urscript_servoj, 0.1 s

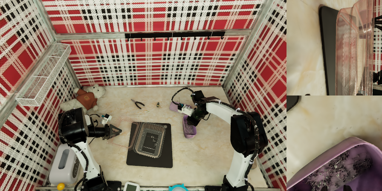R joints 15 110 77 -48 -8 -38, 369 -177 65, 12 18 -98, 80 -59 -1, 18. L joints 23 116 54 -47 65 31, 295 261 49, 21 -90 -39, -9 -41 91, 47. Camera -148 64 899, 66 5 -75, 5 -100 -3
servoj([0.2614, 1.9148, 1.3470, -0.8315, -0.1438, -0.6559]) # right
rq_move(206) # right
servoj([0.3956, 2.0187, 0.9428, -0.8227, 1.1356, 0.5414]) # left
rq_move(127) # left

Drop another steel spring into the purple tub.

servoj([0.3104, 1.8714, 1.4120, -0.9254, -0.1099, -0.4854]) # right
rq_move(207) # right
rq_move(126) # left
